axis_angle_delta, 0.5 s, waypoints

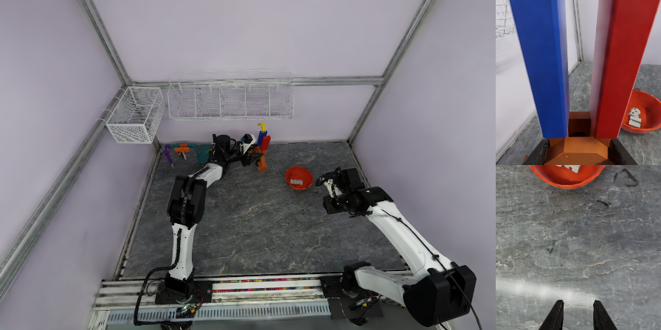R 262 -259 145, 40 7 -91, 18 -98 0, 23. L 528 9 187, 38 -91 -17, -92 -36 -11, 50. Camera -106 77 873, 63 -2 -78, -3 -100 0

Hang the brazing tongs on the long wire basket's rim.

right position: 0.0 0.0 0.0; gripper: 2.3
left position: 2.1 0.0 2.1; rotation: -0.30 -0.95 -0.04 5.8; gripper: 2.0
